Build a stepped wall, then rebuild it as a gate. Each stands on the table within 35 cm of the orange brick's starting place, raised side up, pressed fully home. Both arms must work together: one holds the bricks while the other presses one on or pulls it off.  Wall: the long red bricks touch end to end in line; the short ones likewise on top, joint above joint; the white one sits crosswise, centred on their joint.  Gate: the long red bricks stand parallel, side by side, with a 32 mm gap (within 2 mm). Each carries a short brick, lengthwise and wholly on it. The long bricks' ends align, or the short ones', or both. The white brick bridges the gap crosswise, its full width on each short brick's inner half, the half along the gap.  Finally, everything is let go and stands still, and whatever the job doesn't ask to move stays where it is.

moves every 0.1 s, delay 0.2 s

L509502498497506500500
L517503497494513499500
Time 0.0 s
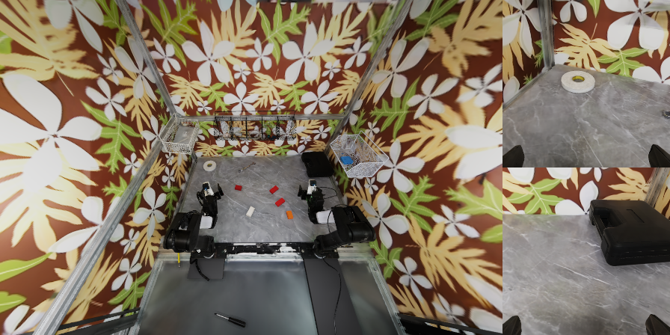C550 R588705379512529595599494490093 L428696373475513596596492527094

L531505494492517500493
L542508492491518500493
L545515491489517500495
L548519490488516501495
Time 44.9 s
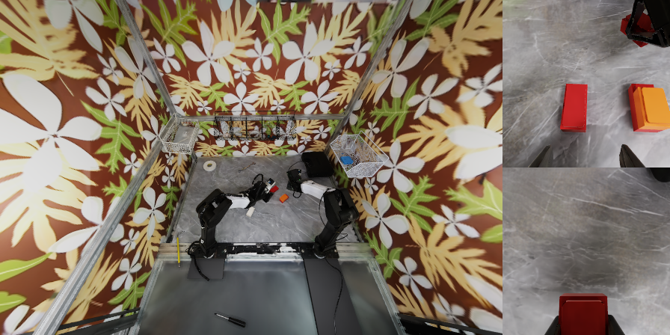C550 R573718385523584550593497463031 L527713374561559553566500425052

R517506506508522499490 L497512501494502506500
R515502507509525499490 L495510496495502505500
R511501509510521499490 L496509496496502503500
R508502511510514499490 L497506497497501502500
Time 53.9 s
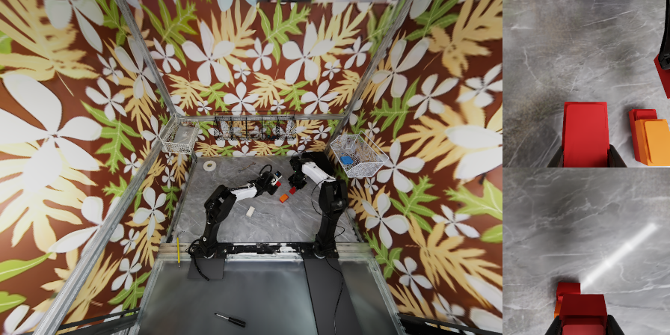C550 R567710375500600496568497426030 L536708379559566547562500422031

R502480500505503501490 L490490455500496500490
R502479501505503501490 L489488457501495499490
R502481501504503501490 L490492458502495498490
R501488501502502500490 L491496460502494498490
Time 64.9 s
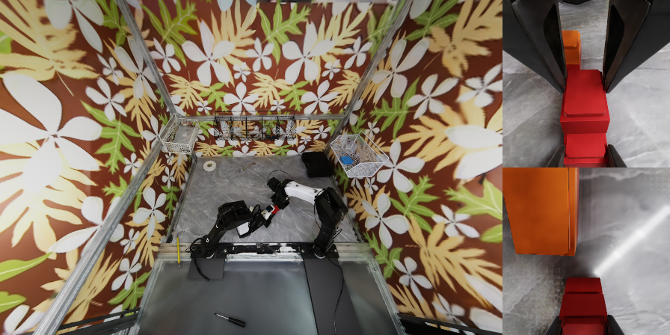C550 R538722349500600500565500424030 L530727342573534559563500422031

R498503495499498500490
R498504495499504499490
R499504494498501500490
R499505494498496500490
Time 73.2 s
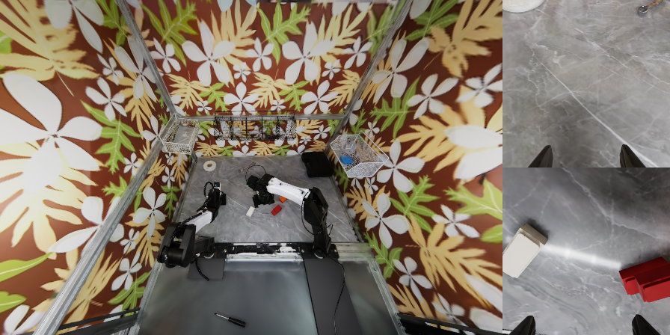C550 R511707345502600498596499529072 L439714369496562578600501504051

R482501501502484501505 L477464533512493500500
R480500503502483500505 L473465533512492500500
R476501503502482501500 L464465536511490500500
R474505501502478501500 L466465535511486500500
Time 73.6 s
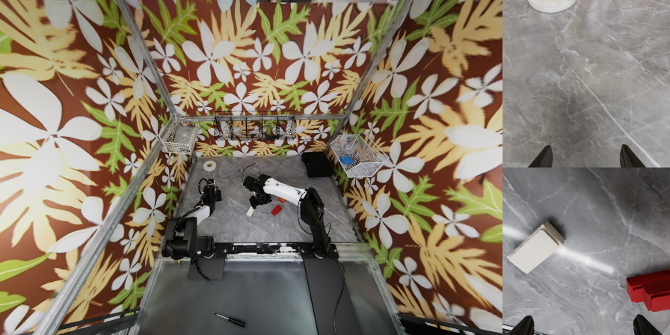C550 R507707345502600498591499541075 L430714373488564576599502514051

R475508500502474500500 L473464533510485501500
R478514500502472500506 L484465527511488501500
R481518501502473501506 L489467521512492501500
R486517502502478501500 L494469517512495501500
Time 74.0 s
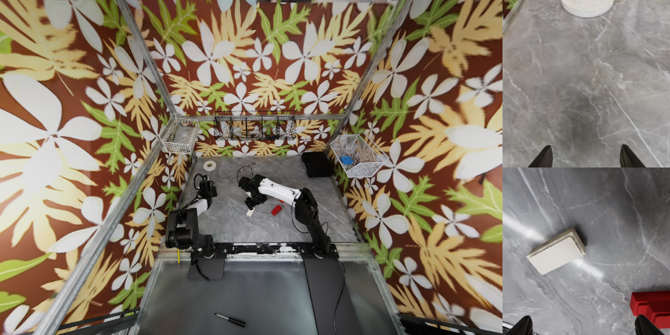C550 R500709345502600499579499562079 L420713379478566571596502528051

R486516504503481502500 L497469517513497501500
R487517503503483502500 L497468519513498502500
R488518502502484502500 L498467519514498502500
R489518501502486501500 L497468519513499502500
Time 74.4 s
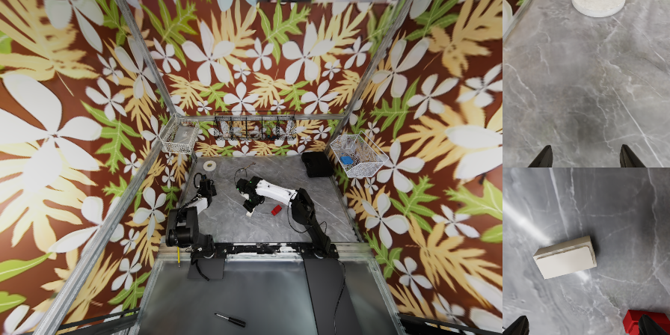C550 R498712345502600499567499574082 L419713379476567570595502531051

R489517502502487501500 L498472516512499501500
R489517501502484501505 L499478512510500501500
R490517501502479501505 L500485507507500500500
R491515500502481501500 L501492504504500500500
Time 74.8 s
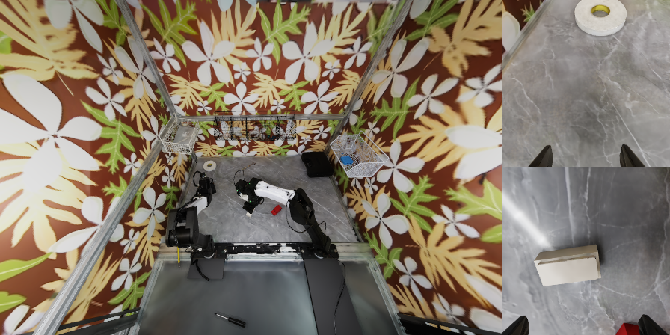C550 R497715345502600499557499582083 L418708382474562574595501532051

R492512501502486501500 L501497501
R492510501502492501500
R492509501501495501500 L501501499
R493509501501497501500 L501502499
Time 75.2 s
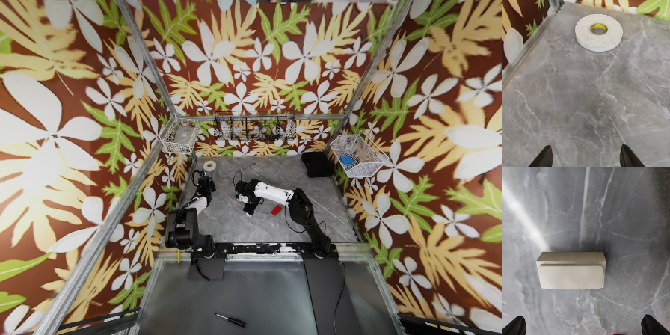C550 R497717345502600500544499590086 L418705384473558577594500533051

R493508500 L501502499
R494506500 L501502499
R496503500 L501502499
R498502500 L501502499
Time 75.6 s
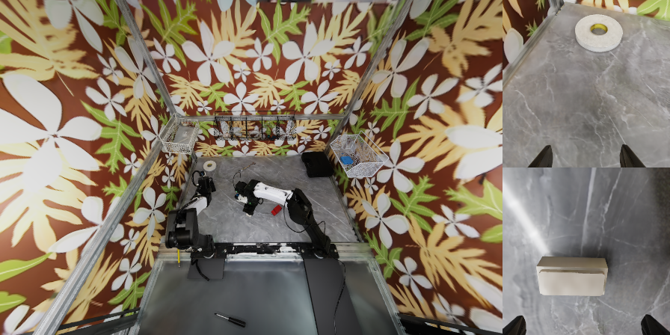C550 R495718345501600501541499591086 L418705384473557577594500533051

L501502499
L501502499
L501502499
L501502499
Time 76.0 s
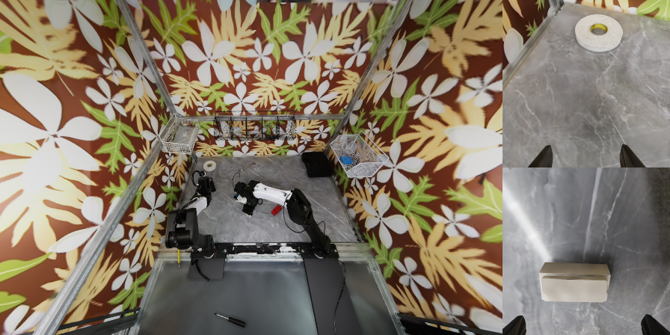C550 R494719345500600501541499591086 L418705384473557577594500533051

hold
R495506497500502500500
R490511494500503500500
R490517495500503500500
R493519497
R496517501501503501500
R497516503501503501500
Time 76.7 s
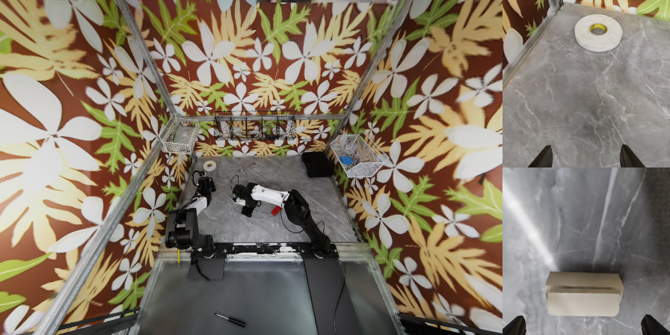C550 R493723343502600501541499591086 L418705384473557577594500533051

R496513504501503502500
R497510503501502502500
R498506503
R497503503
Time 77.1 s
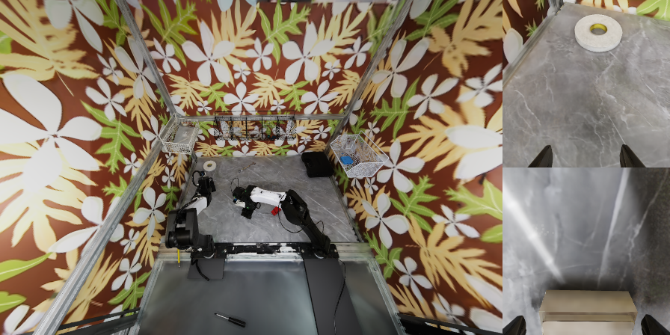C550 R493729343502600501542499591086 L418705384473557577594500533051

R497501503
R498501503
R499500502
hold
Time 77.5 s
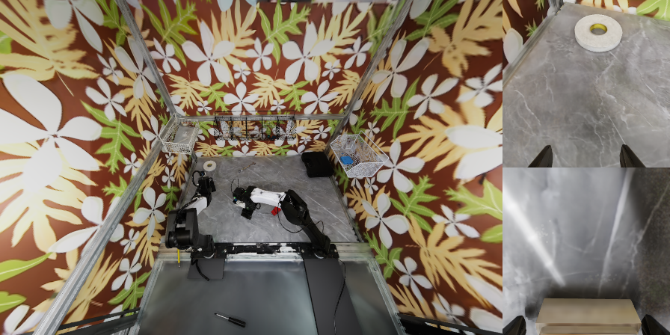C550 R492730343501600501542499591086 L418705384473557577594500533051

R500500502500502500460
R500500502500502500460
R500500502500502500460
R500500501500502500460
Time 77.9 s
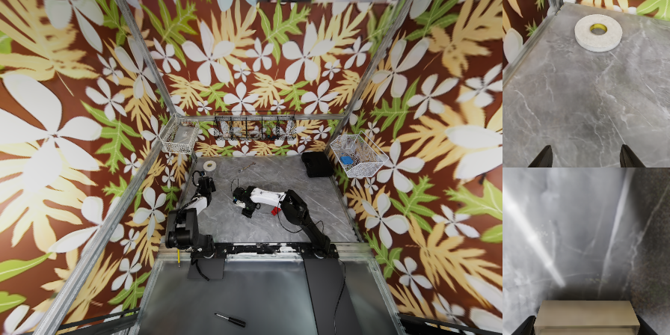C550 R492730343501600501542499591063 L418705384473558577594500533051

R500499501500501500460
R500500501500501500460
hold
hold
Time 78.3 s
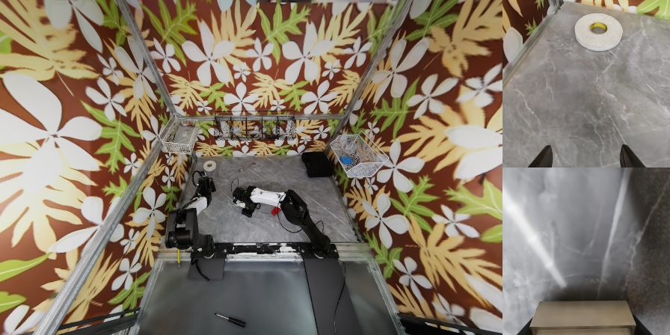C550 R492730343501600501543499590063 L418705383473558577594500533051

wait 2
R500494501
R500490501
R502477501500503501490
R502465501500506501490
R503455502500513501490 L508500497501506501500
R504446503501520502490 L517501493502512501500
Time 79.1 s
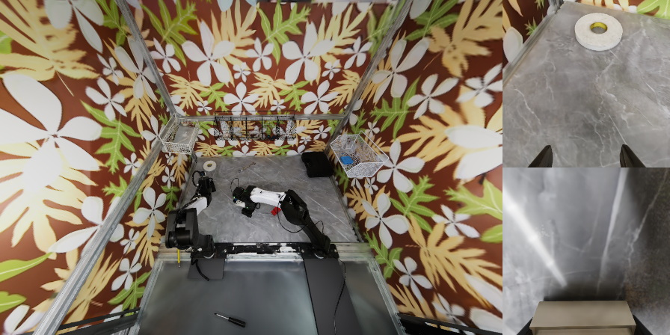C550 R492728343502600501544499590063 L418705383473558577594500533051

R506448502501522502490 L529500488503515501500
R509451500500521501490 L538495488506516501500
R510452499501520502490 L543491490508515501500
R507459499501514503490 L529491495507510501500
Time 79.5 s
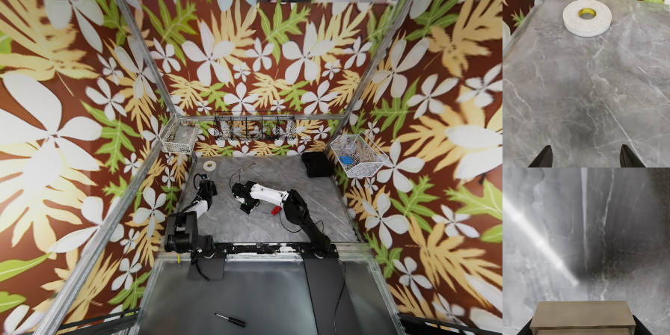C550 R493718345503600500561498580063 L425708378482559579598500522051

R512465501501514503490 L527492495506508501500
R515468504502514503490 L529492493506508501500
R517469506502516504490 L537494488507510501500
R515470505502513504490 L526494491506506501500
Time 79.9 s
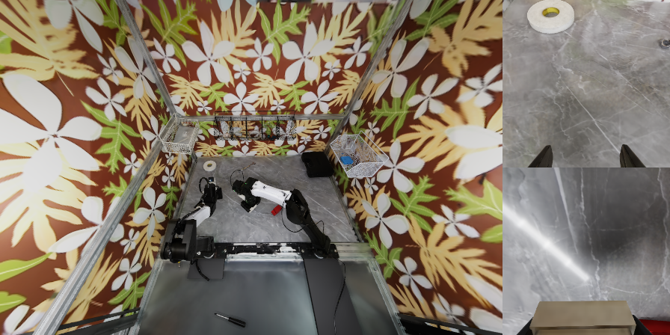C550 R495714345504600499570498571063 L436708375492557582599499511051

R518475504502513503490 L524493492507505501500
R521480505502514503490 L526493491507505500500
R525483506501516503490 L534494488507507500500
R519482507502513504490 L525493492506504499500
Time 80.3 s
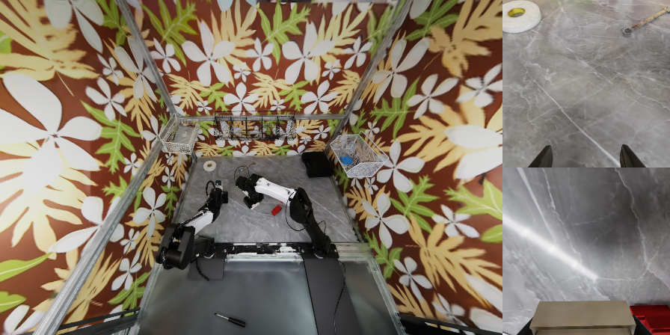C550 R499710348504600499580498560063 L447709370502555583600500498051

R516481509503513505490 L524492493506503499500
R516482508504513505490 L526492492507503499500
R519483508503515505490 L534494488507506499500
R515482507503512505490 L524494492506503498500
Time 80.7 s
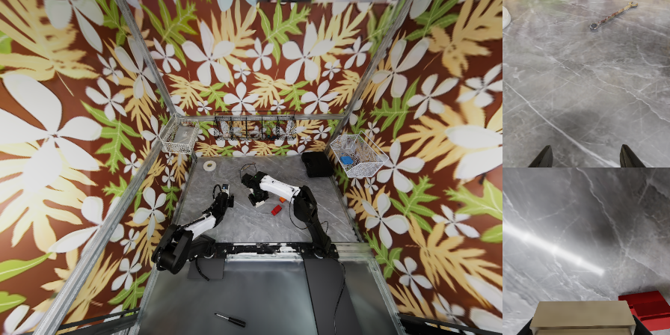C550 R507710351505600498588497547063 L458710365510553584599500487051

R515482509504513505490 L523493493506502498500
R517483509504513505490 L526494492506503498500
R521484509504515505490 L535496488506506498500
R516483507504512505490 L525498492505503498500
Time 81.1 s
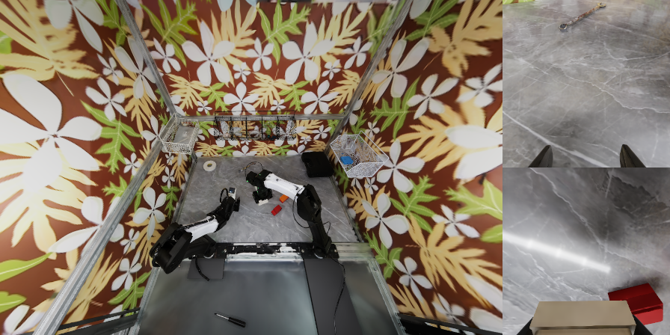C550 R513710354505600497594496533063 L471710359521550584597500476051

R516483509504513505490 L524498493505503498500
R516483509504513505490 L527496492505503497500
R519484509503514504490 L535497489505505497500
R516484506503512504490 L527496493505503497500
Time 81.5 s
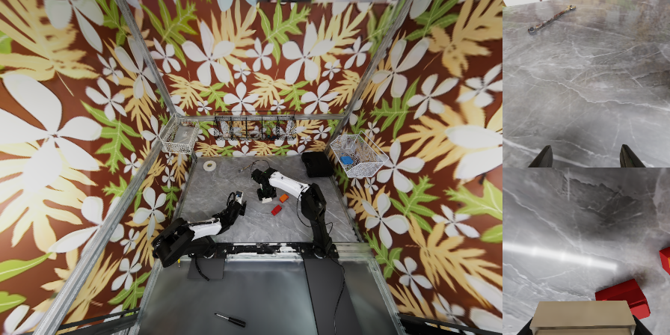C550 R519710357504600498598496520063 L482711354529548583594501466051

R517484507504512504490 L528494495506503497500
R518485506504513504490 L532491495506503496500
R520485508504515504490 L540491491506506495500
R515484507504512504490 L533488496506504495500
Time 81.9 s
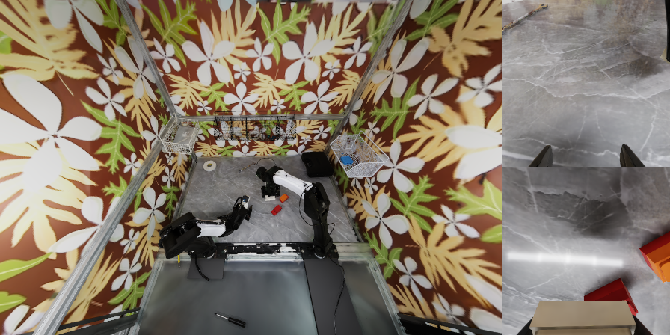C550 R526709359504600497600496506063 L491714348537548580590502457051

R517485508504513504490 L534487497506503493500
R517485508504513504490 L537488495506504493500
R521485508504515504490 L544490491506506494500
R516485507504512504490 L535490495505504494500
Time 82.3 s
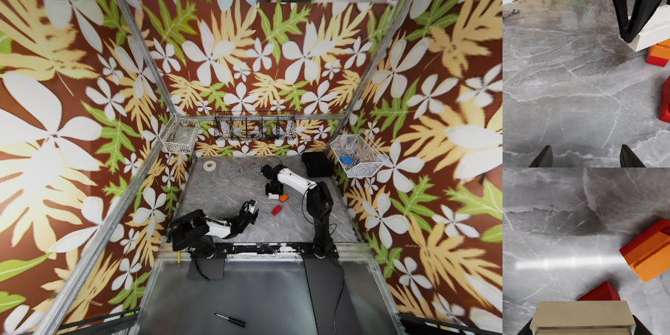C550 R531709362503600497600496494063 L501714343544546577587502450051

R518485507504513503490 L535492497505505494500
R519485508504514503490 L537496497505506494500
R522486508504515503490 L541500494505508495500
R525486510504517503490 L539509499505510494500
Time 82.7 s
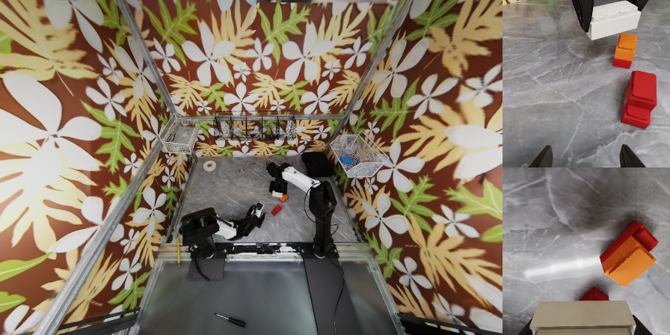C550 R538709366503600497597497478063 L513716339552543574581501442051

R527485511504518503490 L535516506506512493500
R523485510505517503490 L530519510505512493500
R525485510505518503490 L527513512506514492500
R525486510505519502490 L525500514506514489500
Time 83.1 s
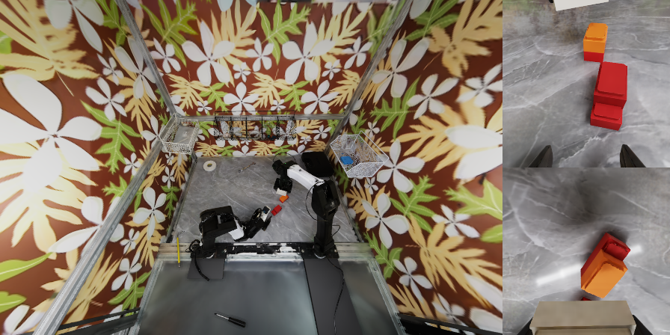C550 R546709369503600497592496462063 L521724337559543568575502434051

R522486509504516502490 L523493512507513489500
R520486508504515502490 L517491508506510491500
R516486507504513502490 L513489504505507493500
R514486506504511502490 L509490504504504495500
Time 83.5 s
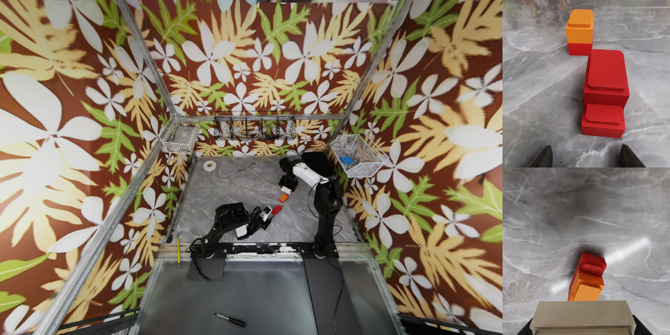C550 R554709373502600497584497445063 L525730340568539562568500426051

R511486506504510502490 L506493505503501496500
R509486505504508502490 L504495506502500497500
R506486504504506502490 L504496506502500498500
R505486505505508502490 L503498506
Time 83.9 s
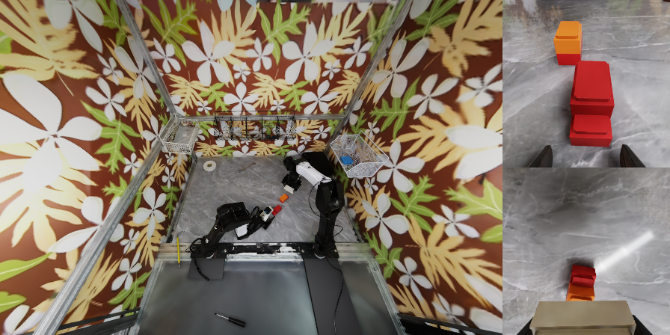C550 R559709375502600497576497435063 L527728339572535560564499423051

R506486505505511502490 L501500504
R507486506505514501490
R506486506505513501490
R503486505505509501490
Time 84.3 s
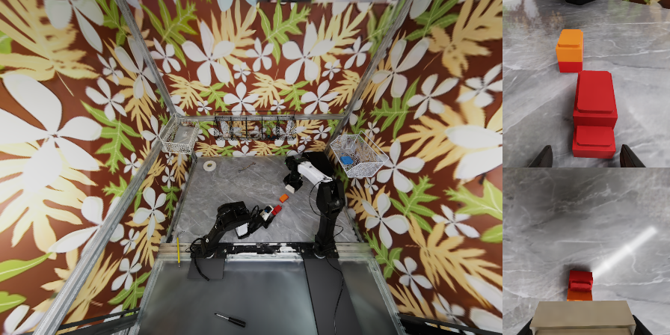C550 R561709375502600497570497429063 L528727341572534560564500423051

R500486504505504501490
R500486503504502501490
R500486503504501501490
R500486503504500501490
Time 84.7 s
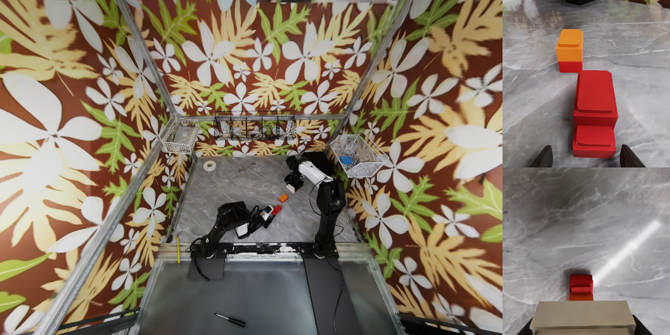C550 R562709376501600497564497423063 L528727341573534560564500423051

R500488501503500501490
R501490500503500501490
R501491500
R501495499
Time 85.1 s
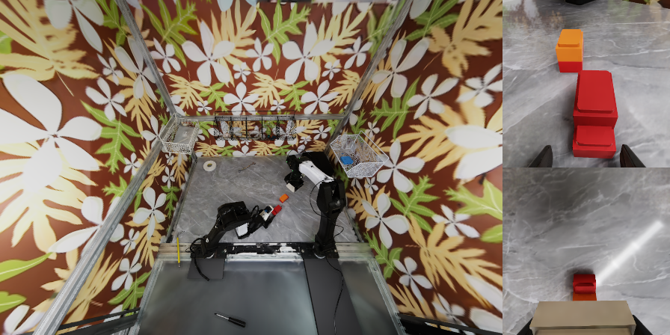C550 R562707377501600499563499423063 L528727341573534560564500423051

R500499499
R500502499
R500503499
R500503499
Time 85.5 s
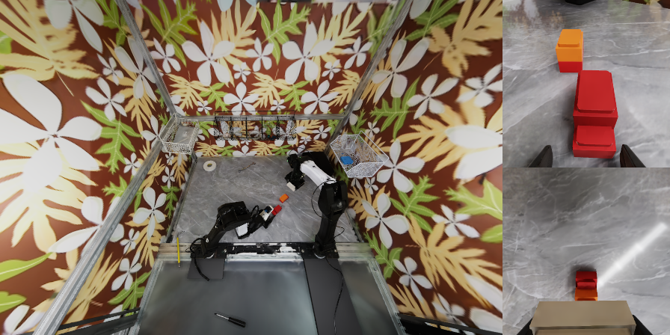C550 R562704377500600502563501423063 L528727341572534560564500423051

R499503499
R500503499
R500503499
R499503499
R499503499
R500503499
R495505495 L502501500500502500500
R489507491 L504501500500505500500
R480510484 L506502500501504500500
R469510479 L508502500501504500500
R472506483 L508501498
R477501490504502501490 L507499498
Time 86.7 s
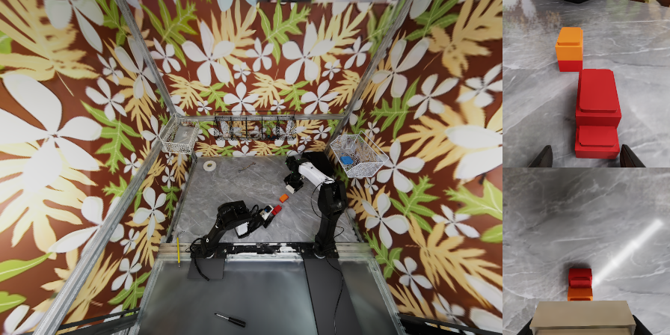C550 R560708373501600498564498423063 L528728341573534559563500422051

R482499495505503501490 L506499499
R486502496504503501490 L506499499
R487505494503502501490 L505498499
R490504497503502501490 L504498498
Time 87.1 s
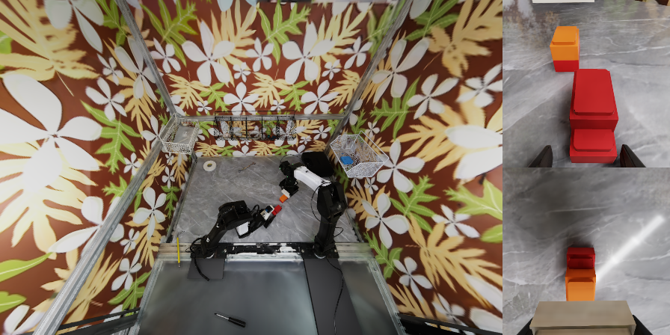C550 R552711367501600498564498423063 L529728341574534558562500421051

R492503499504501501490 L503499498
R493500501504501501490 L503499498501501500460
R493499501504500501490 L503499498501501500460
R495497502503500501490 L503499498501501500467
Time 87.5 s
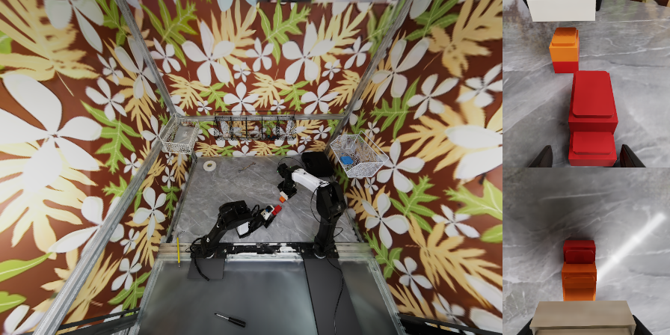C550 R550714365501600498563498423063 L529728341574534558562500421034

R496496501 L502499500500500500470
R497495501 L501499500500500500470
R497496501 L501499500500500500470
R497496501 L501494501
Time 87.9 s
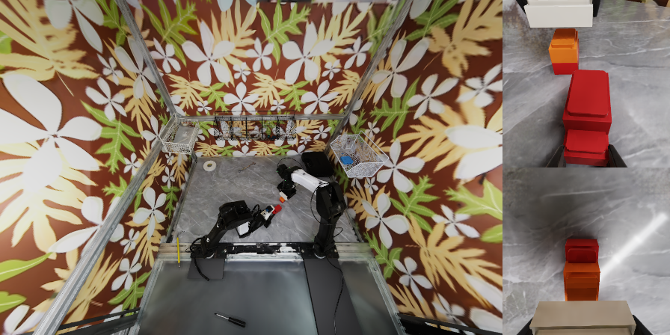C550 R550715366501600499563499423063 L530728342574533558561500421031

R497495501 L502488504
R497496501 L504486511
R498497500 L506485515500499499490
L505487515
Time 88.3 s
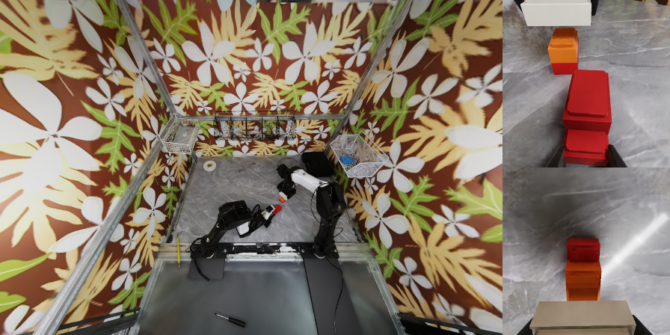C550 R549714366500600500563500423063 L530728342574535557561500421031

L504491514
L503492511
L504492512
L503493511501499499490
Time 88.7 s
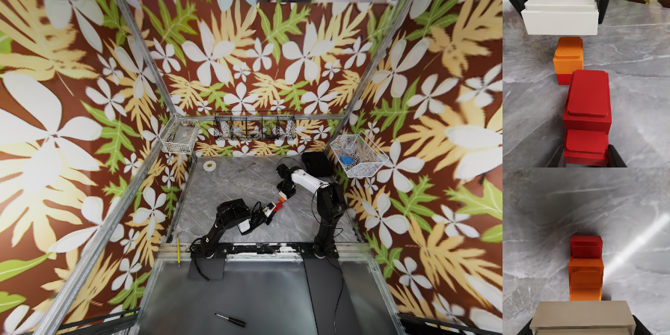C550 R549714366500600501563501422063 L532727346574535558562500421031

L502494509
L502497508
L502499509
L501499509
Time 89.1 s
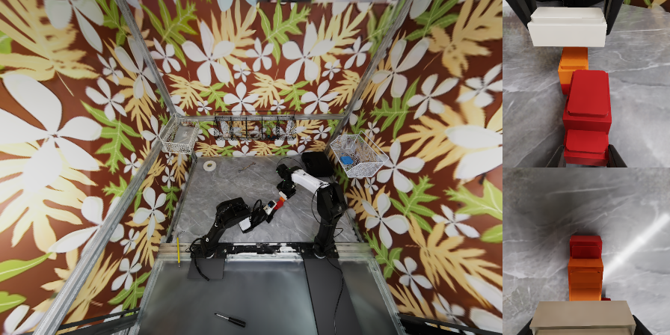C550 R549714366500600501563501422063 L533725348574534559562500422031

L500501506
L498502503
L498503501
L498502502
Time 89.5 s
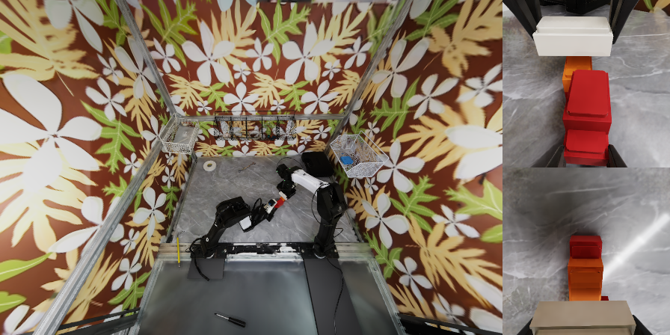C550 R549714366500600501563501422063 L534725350574533559562500422031

L498502502
L498502501
hold
hold
hold
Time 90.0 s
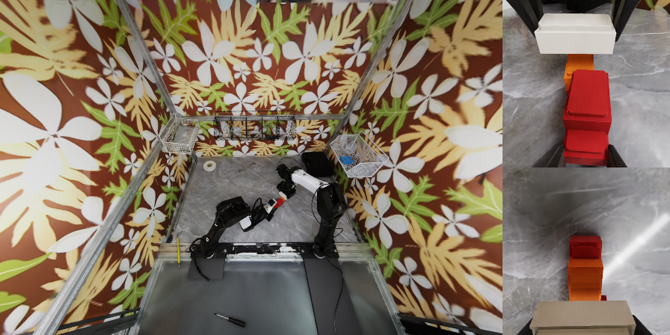C550 R549714366500600501563501422063 L533725350574533559562500422031

L499502501499498500490
L498504503499497501490
R498503498 L498505504499496501490
R496506496 L499504504499496500490
R495508495 L500502505499496500490
R496505498 L500500505500496499490
R496504500 L501500505500496499490
